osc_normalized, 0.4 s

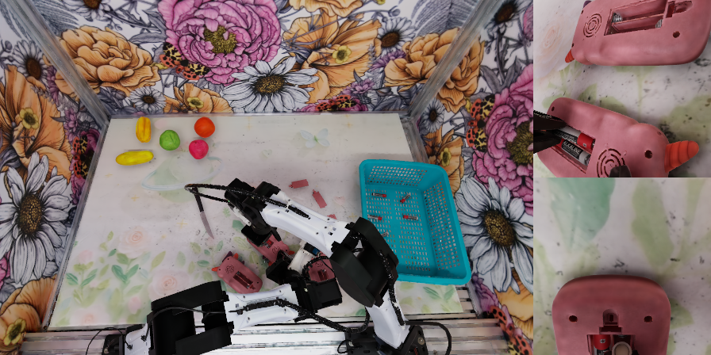R 280 4 37, 0 0 -100, 75 -66 0, 9. L 221 -49 35, 80 13 -59, -31 -75 -58, 0. Camera 31 6 843, 48 -2 -88, -3 -100 1

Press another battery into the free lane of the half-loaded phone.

[-0.005, 0.003, -0.003, -0.003, 0.002, 0.000, 1.00, 0.000, 0.000, 0.000, 0.000, 0.000, 0.000, 1.00]
